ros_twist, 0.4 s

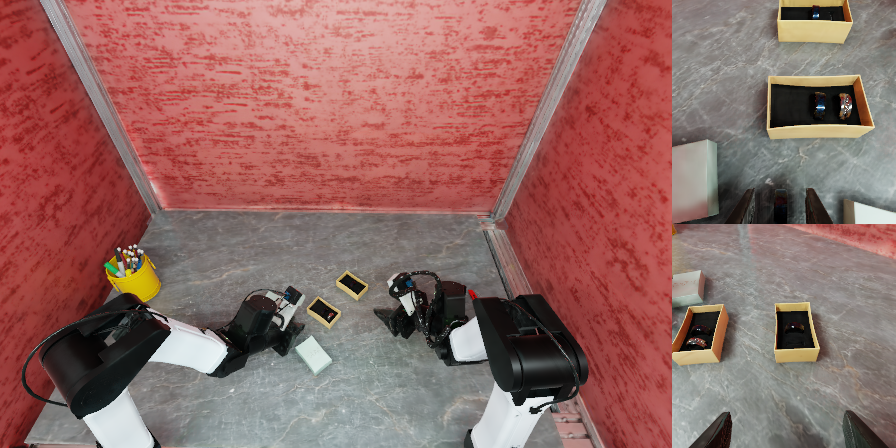R 356 -168 61, 60 69 -41, 75 -66 -1, 63. L 315 58 28, 61 -48 -63, -62 -79 0, 29. Camera -117 -52 815, 71 1 -71, 2 -100 0

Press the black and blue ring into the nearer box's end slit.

right_twist: {linear: {x: 0.000, y: 0.000, z: 0.000}, angular: {x: 0.00, y: 0.00, z: 0.00}}
right_gripper: {position: 0.064}
left_twist: {linear: {x: 0.000, y: 0.000, z: 0.000}, angular: {x: 0.00, y: 0.00, z: 0.00}}
left_gripper: {position: 0.022}
